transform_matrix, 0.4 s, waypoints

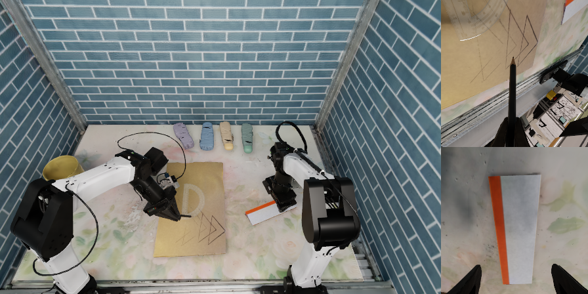R 301 -289 61, -1 0 -100, -93 -37 1, 75. L 211 53 126, -36 -59 -72, 7 -79 61, 7. Camera -140 -72 862, 66 -2 -75, -2 -100 1
right matrix: 0.369 -0.929 -0.010 0.301 -0.929 -0.369 -0.004 -0.289 0.000 0.011 -1.000 0.061; gripper: 0.075
left matrix: 0.931 0.075 -0.358 0.211 -0.163 -0.791 -0.589 0.053 -0.328 0.607 -0.724 0.126; gripper: 0.007

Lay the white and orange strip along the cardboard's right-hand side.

right matrix: 0.372 -0.928 -0.007 0.295 -0.928 -0.372 0.001 -0.280 -0.004 0.006 -1.000 0.028; gripper: 0.076
left matrix: 0.930 0.076 -0.360 0.210 -0.162 -0.795 -0.585 0.054 -0.330 0.602 -0.727 0.124; gripper: 0.000
